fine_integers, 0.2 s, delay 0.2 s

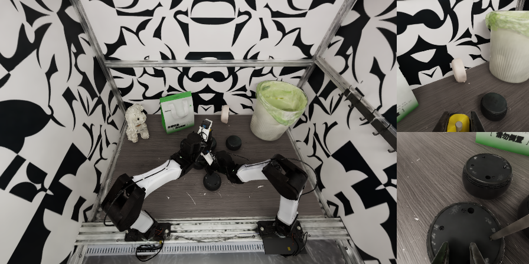R 335 49 57, 54 67 -51, 78 -63 0, 22. L 385 22 266, 86 -48 -16, -49 -87 -5, 22. Camera -129 98 898, 63 -3 -78, -2 -100 2
33481,4877,5673,-21760,-10452,-12372,2176,38470,2207,26617,21106,-6105,18153,2236

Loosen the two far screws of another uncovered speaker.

32483,4374,4430,-21993,-10826,-11622,2158,38375,3169,26552,20914,-5745,18100,0
